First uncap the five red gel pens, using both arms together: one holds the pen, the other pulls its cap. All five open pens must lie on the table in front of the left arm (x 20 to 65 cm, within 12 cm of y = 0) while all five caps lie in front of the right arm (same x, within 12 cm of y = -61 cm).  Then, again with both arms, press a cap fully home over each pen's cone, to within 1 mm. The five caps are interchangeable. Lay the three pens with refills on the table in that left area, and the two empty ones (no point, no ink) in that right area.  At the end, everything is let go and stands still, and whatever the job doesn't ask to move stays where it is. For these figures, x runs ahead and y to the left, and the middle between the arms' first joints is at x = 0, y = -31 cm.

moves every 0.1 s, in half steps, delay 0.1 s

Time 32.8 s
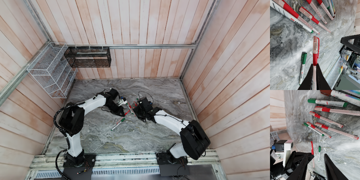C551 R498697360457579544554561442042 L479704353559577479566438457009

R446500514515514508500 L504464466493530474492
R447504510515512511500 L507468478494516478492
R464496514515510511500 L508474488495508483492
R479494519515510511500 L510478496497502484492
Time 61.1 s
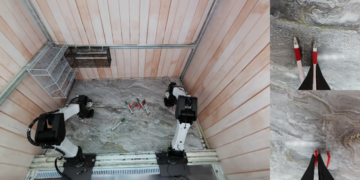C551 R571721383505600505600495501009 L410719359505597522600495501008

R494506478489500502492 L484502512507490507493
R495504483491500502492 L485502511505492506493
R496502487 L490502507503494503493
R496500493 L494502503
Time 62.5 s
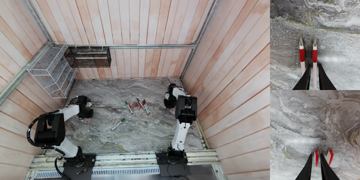C551 R571722379504600499600496501022 L408719360501597526600498505021

R499402511513500499500 L501430507511500501500
R501382513507500499500 L522434512507498499500
R499370511503500500500 L540440520509496498500
R500382500 L584454529510490496500
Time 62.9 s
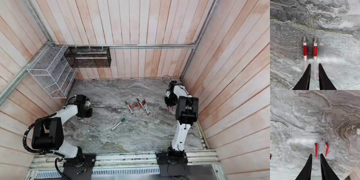C551 R571713381504600501600496501022 L409714360500596528600498506021

R498402489 L617464531510484493500
R497434479 L644468539513478491500
R498452483 L652476545513470491500
R499464490 L652480545513464491500
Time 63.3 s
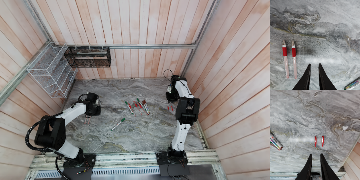C551 R571702381504600499600496501022 L428711363502595530600496508021

R499468499 L652480548515460489500
R498468504507500499500 L652478548516460488500
R500468506509500498500 L651478547515460489500
R501468507510500499500 L652478545516460491500
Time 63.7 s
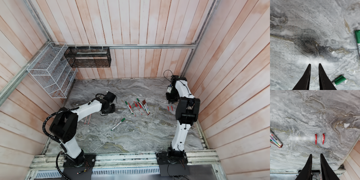C551 R571701380504600497600496501022 L454711369501594535598491520021

R500474506507500499500 L651480541515462492500
R498478504507500499500 L650480537513462494500
R500484503 L647482534513462494500
R499492501 L640482532512464495500
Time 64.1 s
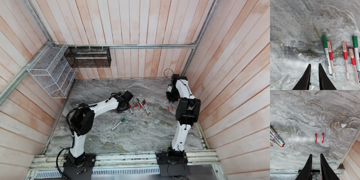C551 R571698381504600499600496501022 L482711376500591541593485533021

L630484525510466496500
R500504500 L596488516507472499500
R500504500 L563492507504476504500
R500504500 L520496495501484507500
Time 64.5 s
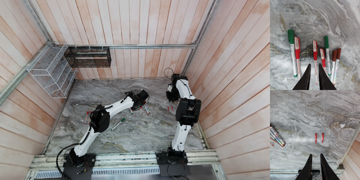C551 R571697381504600501600496501022 L506711382500589546587478544021

R500504500 L497494494500488508500
R500504500 L482492489500494508500
R500504500 L489488494500496506500
R501504501 L496486498
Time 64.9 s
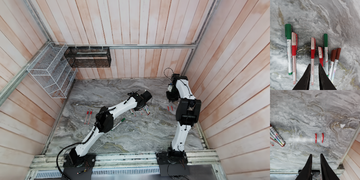C551 R571697381504600501600496501022 L508712381496589545585480549021

R500504500 L496486498
R501504501 L499486501
R500504500 L500490500
R500504500 L500492500
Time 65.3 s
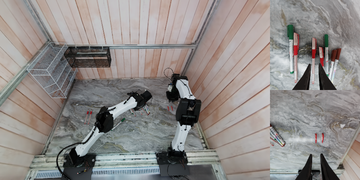C551 R571697381504600501600496501022 L507711381494589545585481549021

hold
hold
hold
R501504499
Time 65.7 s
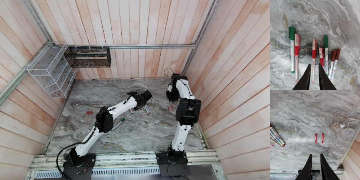C551 R571697381504600501600496501022 L507710381494589545585481549021

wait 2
R501504499 L504506499498502504500
L506510497497504508500
L502520496497504508500
L495530491494502511500
L492534488494502511500
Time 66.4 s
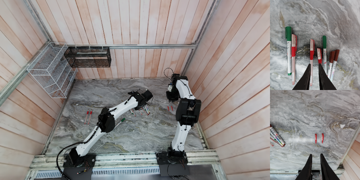C551 R571697381504600501600496501022 L508711382493589545585482549021

L495536491494502508500
L498534491494502508500
L499530493495502507500
L499526493497502506500
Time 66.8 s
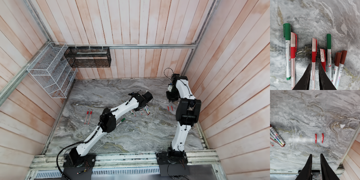C551 R571697381504600501600496501022 L507716382490589544585485550021

L498520491496502504500
L499510493
L498508491
L499508493
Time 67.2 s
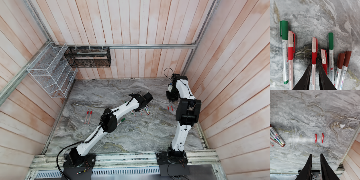C551 R571697381504600501600496501022 L507718382489590543586487550021

L499506493
L499506493
L499506493
L499506493
L499506496
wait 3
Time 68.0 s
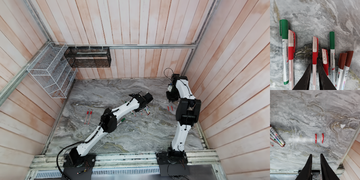C551 R571698381504600500600496501022 L507719382488590543586488550021

R497500500500508508521 L500502497500502500479
R497500500501516516521 L500504497500502500479
R494500500503538536511 L501504499499502499492
R493496501507558553500 L504504499497500497493
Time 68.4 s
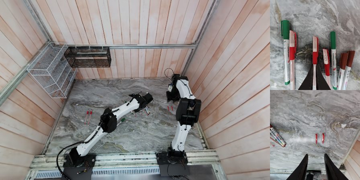C551 R571698381501600500600499498042 L507719381487589543586489549008

R489496502514574566500 L503494497497500497493
R481488509523580573500 L503484497499500496493
R474470519539582573500 L504474499500500494493
R473450533555584569500 L506466500502500493493
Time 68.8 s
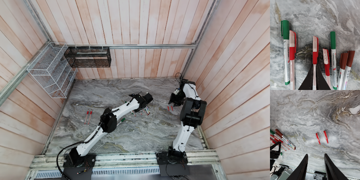C551 R573703378474596504589526461042 L507719381487589543587489549008

R467434541561576558500 L506436500508500485493
R464426549560566548500 L506408500511500476493
R436428545552546534500 L507386502514502471493
R409434534543528523500 L516368512522502464493
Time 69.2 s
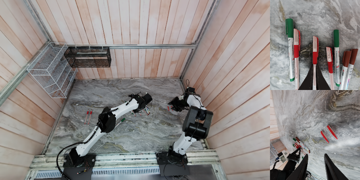C551 R569701376459585534558553438042 L505717379488590541587489549008

R372442517532514514500 L511382506524518462493
R354446506525508510500 L496408496522532461493
R350452499521508505500 L478430476519560458493
R356456496520512504500 L478432476522580447493
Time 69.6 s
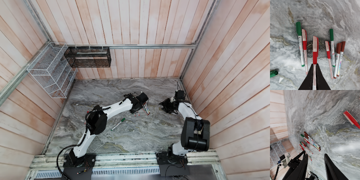C551 R547699373455579542552561440042 L501709373502590543589479540008

R360460495518516502500 L477430469520598439493
R361462496518518502500 L489420467520610430493
R361460499518518502500 L498418462518618427493
R361458499518520505500 L495424447512624430493
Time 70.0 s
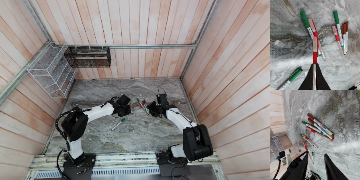C551 R521699366455580541554560442042 L487709362537588530591460505008

R381458506520520507500 L490430436505622434493
R399460514518520508500 L485438424499618439493
R422462527518520508500 L488446427498598450493
R435458532521518511500 L496454439496578460493
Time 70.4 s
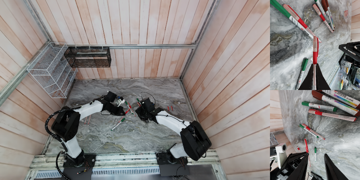C551 R502700359458581541555559441042 L480704355567575498570437466008

R434470528519514512500 L505460461500550470493
R430480521519512512500 L508464476501530477493
R437486517519510512500 L508466490504516483493
R448482517519508512500 L510470502503508486493
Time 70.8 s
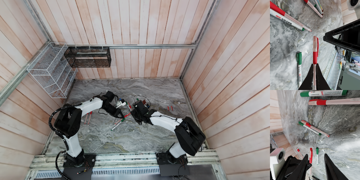C551 R494704358460581543554559440042 L478703348571567479553430452008

R468470524518508514500 L511470509505504487493
R480468526516508512500 L511472512505502487493
R485470522515506511500 L509476510505500490493
R486472521514504509500 L505484506502500493493
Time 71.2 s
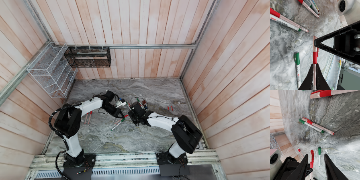C551 R490704358460579546552561440042 L479701348572565477549428451008

R486472518512502508500 L504490504
R488472516512502508500 L503492506
R488476514511502506500 L500496503
R491480511508502506500
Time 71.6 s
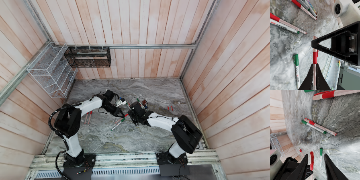C551 R489703360459577549550564441042 L479699348574563477547427450008

R493484507506500503500
R498488504
R499492501
R499492501
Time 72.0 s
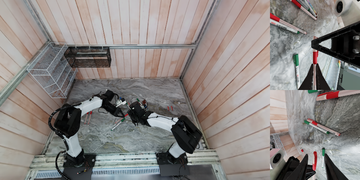C551 R489702360458575551549566443042 L479699349574563478547427450008

R499492501
R499492501
R499492501
R499492501
R499492501
R499492501
R499494501
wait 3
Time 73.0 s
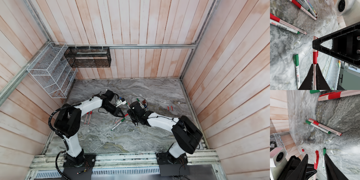C551 R488701361458575551549566443042 L479699349574563478547427450008

hold
R503504500499500501460
R506506500499500501460
R506506500499500501480
R501504499500500500492
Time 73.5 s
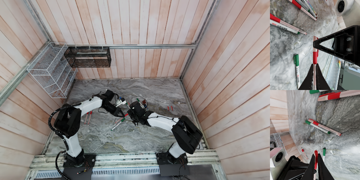C551 R489701361458575551549566443009 L479699349574563478547427450008

R506504500500498500492
R511504506500500500492
R530504521
R549506536 L500502497
R570508550 L499502496
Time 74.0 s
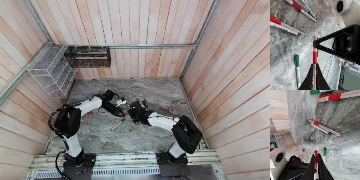C551 R489700362456574551548567443009 L480699350575563479546428449008

R589510562 L496504490
R594510553493490490492 L482504495501496507493
R581508529486474488492 L471502504508490509493
R593508516474452478492 L435500521520474517493
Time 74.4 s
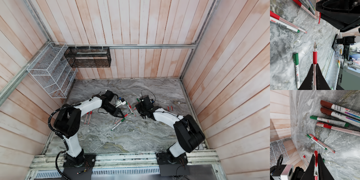C551 R505700373461575553548566441009 L478699347574564478548427451008

R610514505465436467492 L402498538531458526493
R632530494454424453492 L367500553538442539493
R643548473446414444492 L350500566540434547493
R648558458444408438492 L339504573538430554493
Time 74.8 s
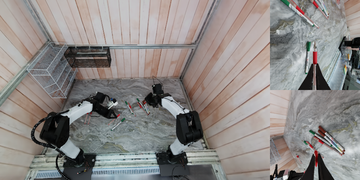C551 R525695385465585539569551449009 L462699347567574499566440454008

R654556449445408436492 L332508574534426558493
R651572446452412435492 L327520571528426564493
R650584451458418436492 L321526568524424568493
R617604453464434449492 L336548563518430562493
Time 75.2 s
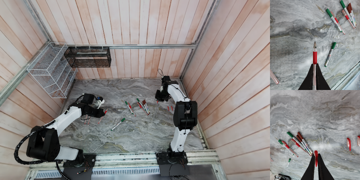C551 R548701386485598516595518475009 L438700353539588528591468473008

R590614462469448460492 L351566559516436556493
R550606468477466475492 L393576552515452540493
R527600470482480486492 L427578550514466528493
R511580474483490494492 L457562547516478518493
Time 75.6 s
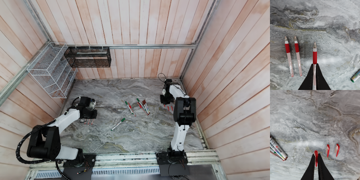C551 R561713384502600507600498498009 L420712356509593535600492496008

R504562478485496498492 L474542548518484511493
R501548477486500499492 L482518549520488507493
R501542472484500501492 L485506543515488505493
R502542466483502499492 L486506532511488503493
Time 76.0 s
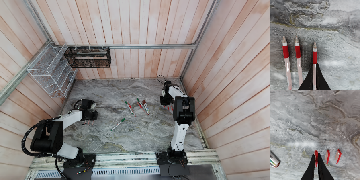C551 R562717385504600508600496501009 L418719358504593537600496499008

R500540465482502501492 L487504528510490505493
R500540465482502501492 L487504525508490503493
R500538465482502501492 L487504525507490505493
R500534467482502501492 L489504521506490503493
